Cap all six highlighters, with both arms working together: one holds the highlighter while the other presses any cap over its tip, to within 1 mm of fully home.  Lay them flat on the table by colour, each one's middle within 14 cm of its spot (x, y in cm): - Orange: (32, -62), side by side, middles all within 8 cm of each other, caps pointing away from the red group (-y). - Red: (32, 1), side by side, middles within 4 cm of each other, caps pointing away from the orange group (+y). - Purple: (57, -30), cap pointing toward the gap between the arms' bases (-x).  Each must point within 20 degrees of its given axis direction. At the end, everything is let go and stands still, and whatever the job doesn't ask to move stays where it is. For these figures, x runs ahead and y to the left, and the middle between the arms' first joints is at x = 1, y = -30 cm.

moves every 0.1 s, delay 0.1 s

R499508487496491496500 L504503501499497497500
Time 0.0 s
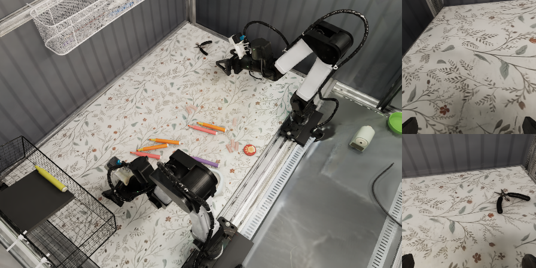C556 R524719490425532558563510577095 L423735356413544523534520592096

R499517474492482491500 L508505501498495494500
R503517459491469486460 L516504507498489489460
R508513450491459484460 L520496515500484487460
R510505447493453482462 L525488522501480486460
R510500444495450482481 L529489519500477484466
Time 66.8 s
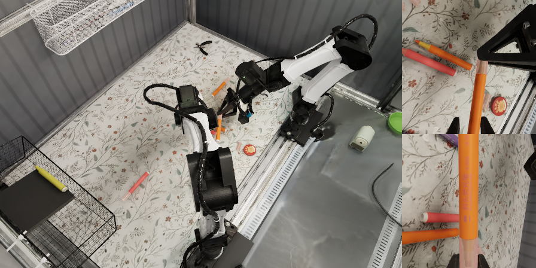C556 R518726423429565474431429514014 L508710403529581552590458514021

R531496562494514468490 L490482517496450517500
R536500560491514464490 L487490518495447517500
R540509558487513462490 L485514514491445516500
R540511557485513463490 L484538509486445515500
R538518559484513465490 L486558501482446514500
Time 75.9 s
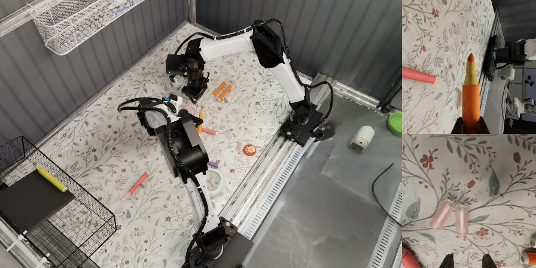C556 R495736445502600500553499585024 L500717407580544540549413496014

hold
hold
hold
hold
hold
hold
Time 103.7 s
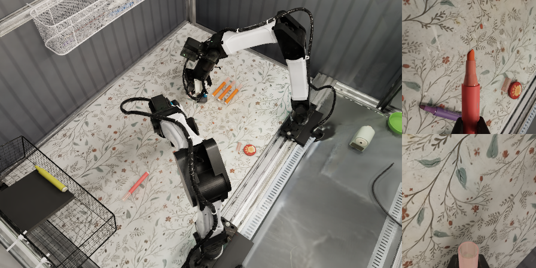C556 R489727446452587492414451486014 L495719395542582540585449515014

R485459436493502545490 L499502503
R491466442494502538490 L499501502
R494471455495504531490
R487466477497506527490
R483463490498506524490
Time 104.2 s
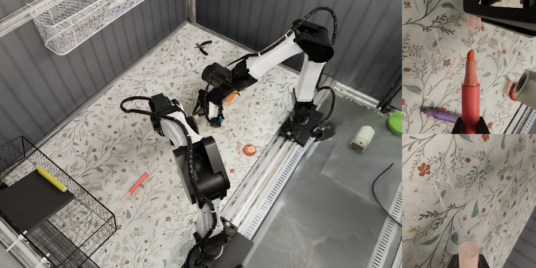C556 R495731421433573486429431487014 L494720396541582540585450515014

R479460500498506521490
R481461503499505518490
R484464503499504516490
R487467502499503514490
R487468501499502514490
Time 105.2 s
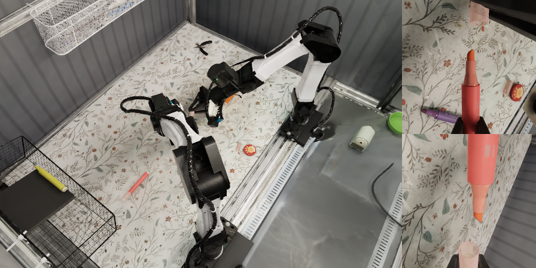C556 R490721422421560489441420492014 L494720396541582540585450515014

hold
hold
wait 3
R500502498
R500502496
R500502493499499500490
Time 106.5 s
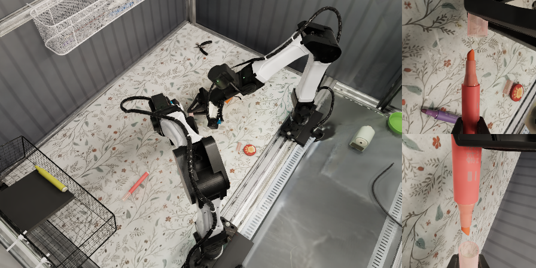C556 R489720419419558487443418491014 L494720396541582540585450515014

R499506495
R499507496
R499507497
R499506498
R499507498
R499507498
R499506498
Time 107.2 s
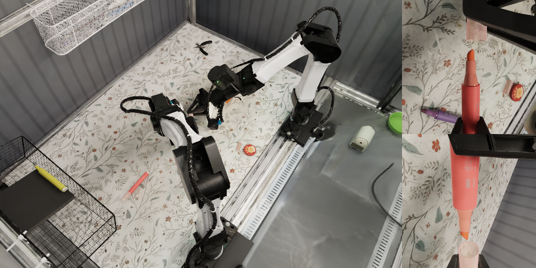C556 R489721418420558486443419491014 L494720396541582540585450515014

R499503499
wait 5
R499498500
R499498499
hold
R499498500
hold
R499498500
hold
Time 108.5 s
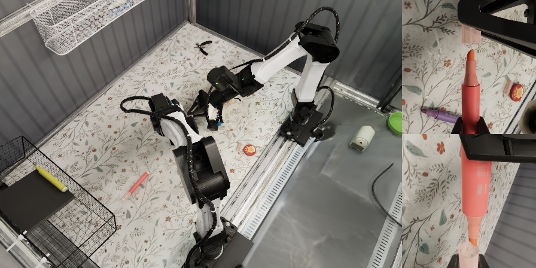C556 R489722417420559486442419492014 L494720396541582540585450515014

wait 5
R500500499
R500499498500499500490
R500499495
R500499493
R502500490
R502500489
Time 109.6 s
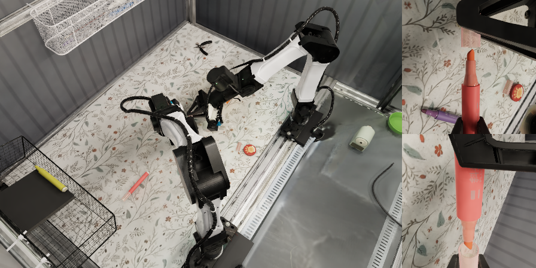C556 R489721416420559484442419491014 L494720396541582540585450515014

R502500489
R502500489
R504500483499499500490 L499497504502501501490
R505500479499497500490 L497495508504501502490
R507499473497493500490 L494491515508501504490
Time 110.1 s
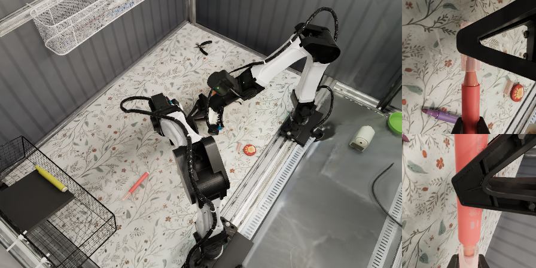C556 R489721411421559484442419492014 L494720396541582540585450515014

R508499470496490500490 L492488520511501505490
R509499469496488499490 L490486524513502506490
R511499465495486499490 L489484528515502507490
R511499462494485499490 L487482530517502508490
R512498459494484499490 L486481533518501508490
R512498458494483499490 L486480534519501509490
R513498456493483499490 L485479536520501509490
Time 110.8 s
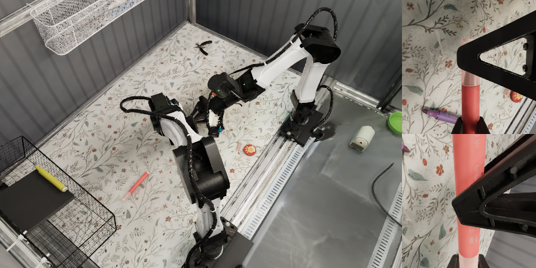C556 R489721410420559485442419492014 L494720396541582540585450516014

R514498454492481499490 L484478538521502509490
R515498451492480499490 L483477541522502510490
R515498451492480499490 L483476541522502510490
R515498451492480499490 L483476541522502510490
R515498451492480499490 L483476541522501510490
R515498451492480499490 L483476541522501510490
R515498451492480499490 L483476541522501510490
R515498451492480499490 L483476541522501510490
R515498451492480499490 L483476541522501510490
R515498451492480499490 L483476541522501510490
R515498451492480499490 L483476541522501510490
R511499466495486499490 L489484526514501506490
R507499481498492500490 L496491512507501503490
R504500491499496500518 L499496505503501501490
R501500502501500500518 L502500499500501500490
R505499502501500500515 L502500499
R507497506 L502500498
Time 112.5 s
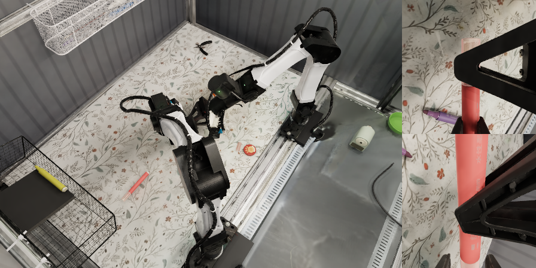C556 R490721408421559483442419492030 L494720396541582540585450515014

R526497508503500494500 L502500498499500499490
R544497511503500489500 L502500497499499499490
R562499515505500480500 L490500494498486502490
R572508517506500473500 L479499491497473505490
R577516519507500466500 L466500477495456509490
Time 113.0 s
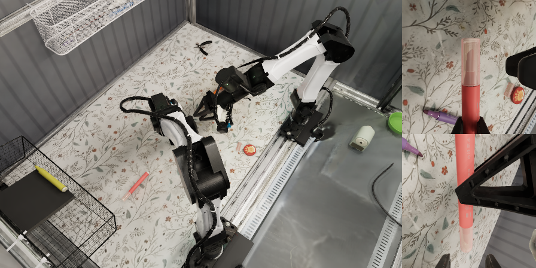C556 R501714410425564484436423491030 L493721395537583541584451523014

R579515519507500463500 L457497467494444513490
R578509519507500462500 L449495463494435514490
R580506518507499462500 L444496463494430514490
R583507518507499461500 L445499460491429512490
R585508519507499460500 L449501454488428510490
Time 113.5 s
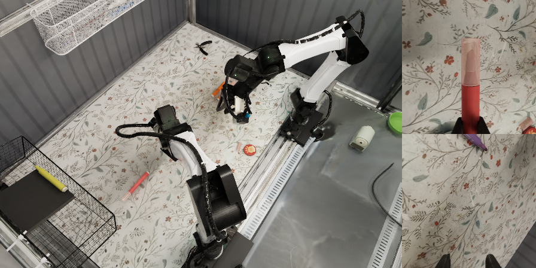C556 R522712416452587489414451488030 L478720382494590543554467578014

R585507518507499460500 L453503452486429507490
R583504518507499461500 L457502450485429504490
R574504517506498466500 L456506454486430503490
R565505516506498470500 L455513454486430502490
R553506513505498475500 L455523450485432500490
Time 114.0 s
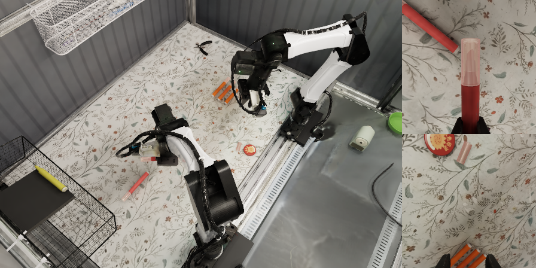C556 R542711420483598493402483487030 L462723370470595509479484596014

R545505511505498479500 L457528449484434499490
R534504509504499484500 L465527454485446498490
R528504508504499487500 L474525459487458497490
R523503508503499489500 L488517468490473499490
R521503508503499490500 L496511476492484500490
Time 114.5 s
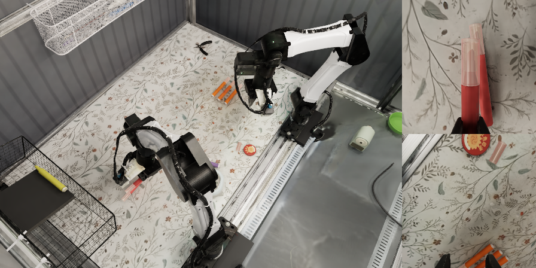C556 R548711421493600494401492486030 L447736358480596479423498564014

R519503507503499491500 L501504483493491501490
R519504506503498491500 L502501485493495500490
R517503505503498492500 L503501486493497500490
R514503504502499493500 L502500486493498500490
R510503503502500495500 L502499486493498500490
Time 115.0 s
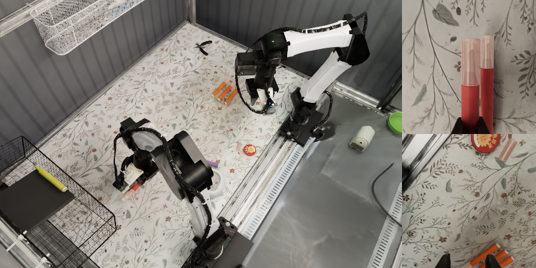C556 R551712422498600496401498485030 L447737357480596478420498561014

R507502502501500497500 L503499486493498500490
R504502501 L502499488494499500490
R502502500 L502500490495499500490
L501500493497500500490
L501501496
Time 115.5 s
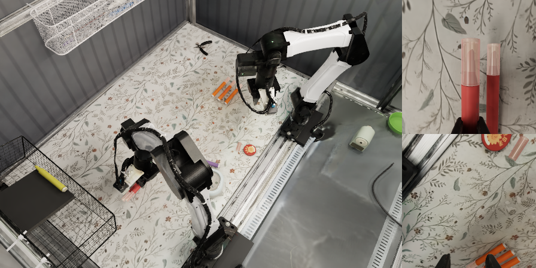C556 R553712423501600497401501485030 L447736354480594473420500560014

L501501498
L501501499
L501501499
L501501499
L501501499
L501501499
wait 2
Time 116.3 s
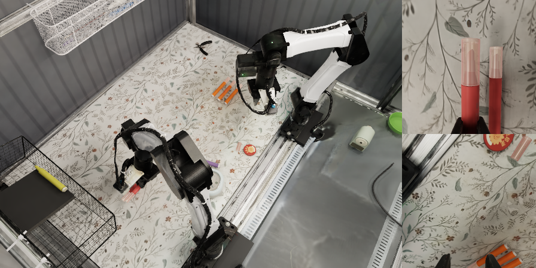C556 R553712423502600497401501485030 L447736354480594472420501560014

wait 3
R488505491496508502500 L500504502
R476510482492516505500 L501508503
R461523463483526505496 L501517504
R449534447477533505500 L500525505
R449542440475532505500 L499524506
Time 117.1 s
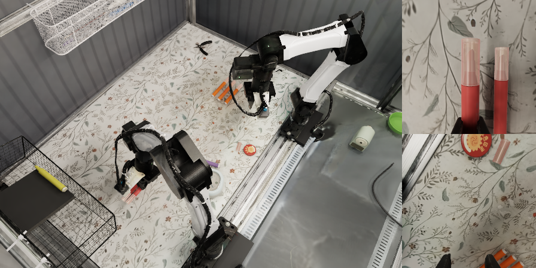C556 R546719417498599489400498504027 L448740353482594470420503560014

R451544440475529506500 L497518507
R467537453480522504500 L496511509503500502490
R479530465485516501500 L496509508503500502490
R486515477490510501500 L498509507
R489506484492505502500 L499509505
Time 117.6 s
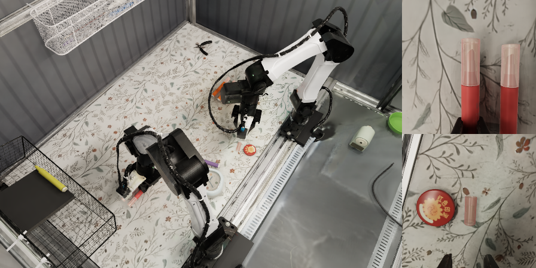C556 R538735403493596474404501530027 L448745353481594471420503560014

R491500488494502502500 L499507506
R494500490495501501500 L499505505
R496500491496501500500 L499503505
R497501491496500500500 L499503505
R498500492497500500500 L499502505
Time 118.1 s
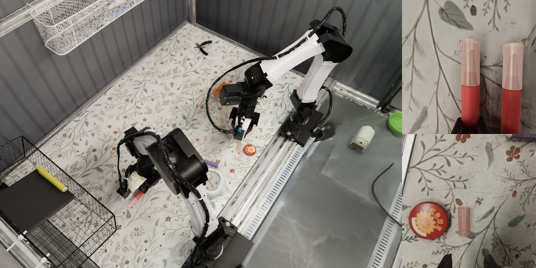C556 R536735401491595470405501532027 L448746353481594471420502560014

R499500494 L499502505
R499500497 L499502504501500501514
L499501503501499501510
L499501503501499500508
hold
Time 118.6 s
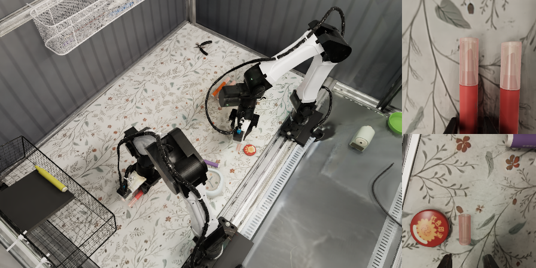C556 R536735400491595469405501532027 L448747354481594472419501559024

hold
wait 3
L500496501
L500493501
L501484500
L502476499
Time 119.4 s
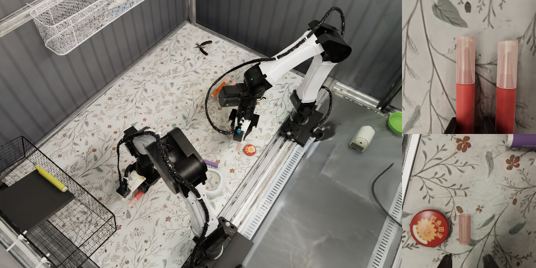C556 R536735400491595469405501532027 L447746355481594472419501559024

L504462498500501499500
L506449496500502499500
L518442502502514498500
L530442508504526495500
L553459515505542490500
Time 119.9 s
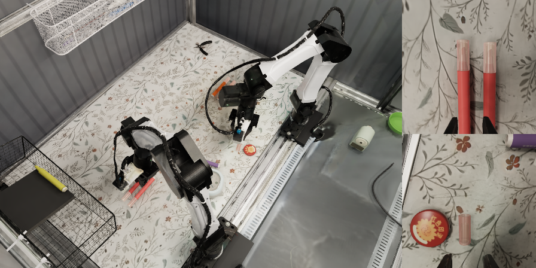C556 R536735400491595469405501532027 L450731357479595476425500566024

L568474521506552486500
L579488523505558484500
L583496523504561483500
L579498524502559483500
L576498524502557484500
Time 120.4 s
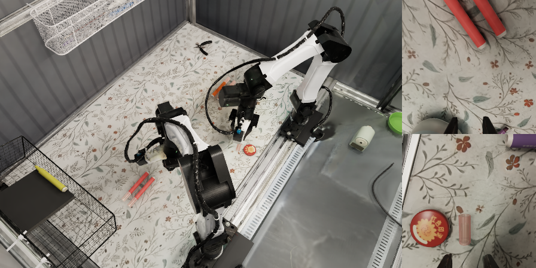C556 R536735400491595469405501532027 L479725368486599495486503599024

L563498520501546486500
L552497516500537487500
L532496511500524491500
L517496507500515494500
L507496501501508497500
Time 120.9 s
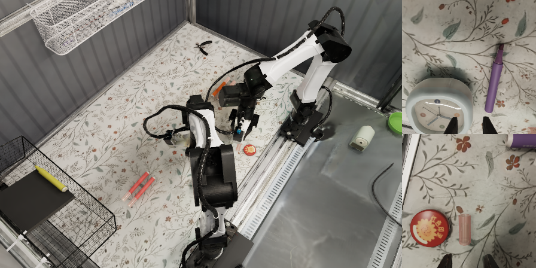C556 R536735400491595469405501532027 L498725375499600498531502595024

L503496500501504498500
L502496500501503499500
L502496500
L502496500
L501496501
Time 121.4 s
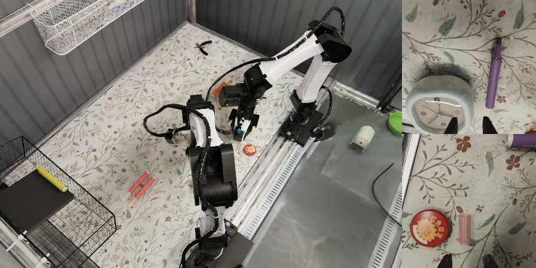C556 R536735400491595469405501532027 L498725375500600498533502594024

L501496501
L501496502
L501497501
L500498501
L500498501
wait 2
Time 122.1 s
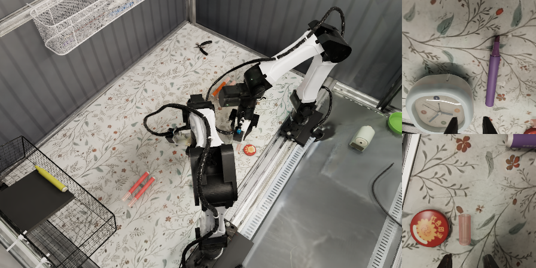C556 R536735400491595469405501532027 L499725375500600498534501594024

hold
hold
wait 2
R496501495493499504500
R492503490486498507500
R496513489482498507500 L501500502
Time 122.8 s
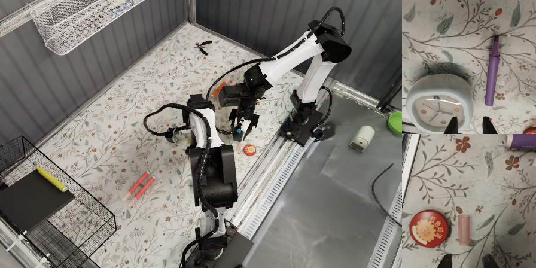C556 R535737400489593465405501532027 L499725375500600499534501594024

R499521491480498506500 L502500503
R499522491485497505500 L503500503
R496520490489497505500 L503501503
R493512490492497505500 L502502503
R493508492493498505500 L502502503
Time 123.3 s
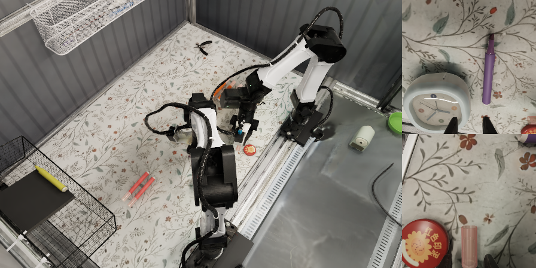C556 R537745399488588455405503531027 L500724376500600500536500593024

R495506494494498504500 L502503503
R498506495495498503500 L503504503
R499504495496499502500 L503505502
R500502496496499501500 L503506502497499500500
R501501496496499501500 L503508502497499500500
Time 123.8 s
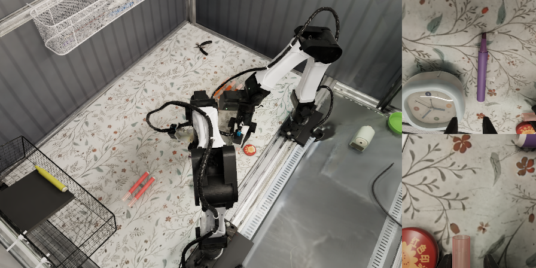C556 R535747398485587453405500530027 L501722378500600502536498593024

R502501496496499500500 L503508502496499500500
R503501496496499500500 L502508502496498500500
R503501496496499500500 L502508502497498500500
R503501497497499500473 L502507501497498500500
R502501499498500500473 L503508501497499500500
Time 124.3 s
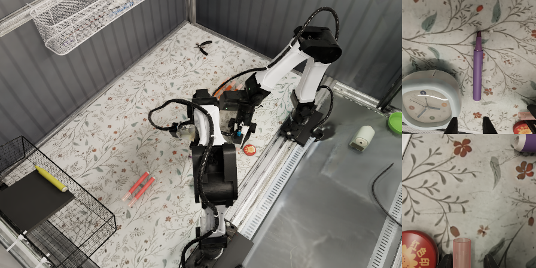C556 R535747397485586451405501530014 L502723379500600502536498593024

R501501500500500500487 L503508502497499500500
R501501500500500499487 L502508503497499500500
R501501500501500499487 L502508503497498500500
R501501500 L502508503497498500500
R501496501 L503508502497498500500
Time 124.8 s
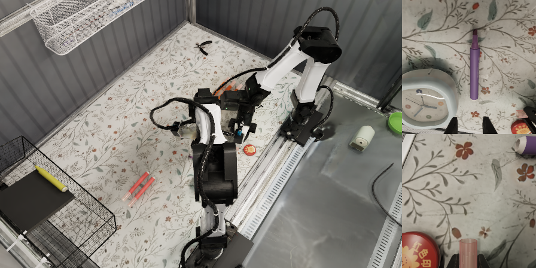C556 R535747397485585450405501530014 L503723380500600502536498593024

R501490501 L503508503497499500500
R503475501 L502508503497499500500
R504460501501500499490 L502508503497499500500
R492446504503494509490 L502513503497498500500
R482441508504489517490 L503518504
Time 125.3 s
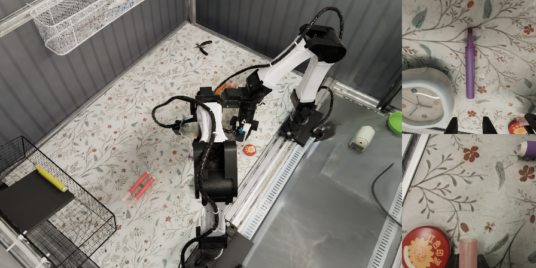C556 R535739397485585450404500529014 L504723381500600502536498593024

R474453515506487524490 L502528504497499500500
R469465522508487528490 L502536502497499500500
R473479521507490525490 L501537499497499500500
R474484517506491523490 L501533498497499500500
R479486511504494518490 L500523500
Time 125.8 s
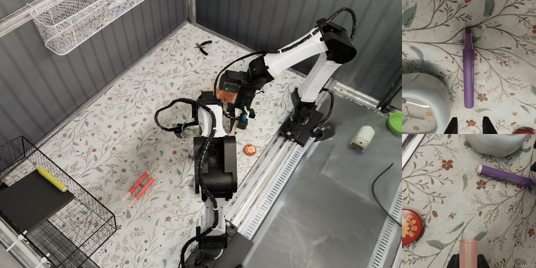C556 R527729404471582452404475515014 L505730382500600500536500593024

R485488506503496513490 L500517501
R490489503501497509490 L500514499
R493490501501499507490 L500514497497498500500
R494491501500500506490 L500514495496498500500
R495491501500500505490 L500514495496499500500
